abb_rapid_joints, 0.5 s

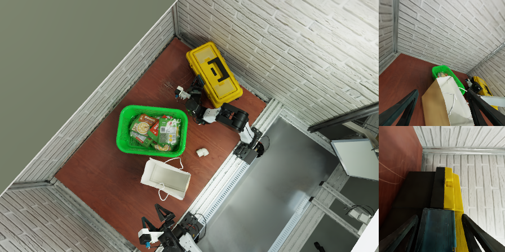R joints 12 115 47 57 68 -81, 438 -378 127, 54 -84 -6, 5 -4 100, 77. L joints -5 29 66 -48 9 -27, 185 258 393, 95 -23 -21, -11 -87 47, 88. Camera 171 26 1443, 11 -14 -98, -78 -62 0
T_ROB_R: MoveAbsJ [11.6,115.0,47.4,57.3,67.8,-81.0], vmax, fine, tool0;
T_ROB_R: g_MoveTo 77.3;
T_ROB_L: MoveAbsJ [-4.9,29.1,65.6,-48.2,8.6,-27.5], vmax, fine, tool0;
T_ROB_L: g_MoveTo 88.4;

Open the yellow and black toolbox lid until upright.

T_ROB_R: MoveAbsJ [10.1,115.0,46.2,59.7,67.2,-82.0], vmax, fine, tool0;
T_ROB_R: g_MoveTo 78.3;
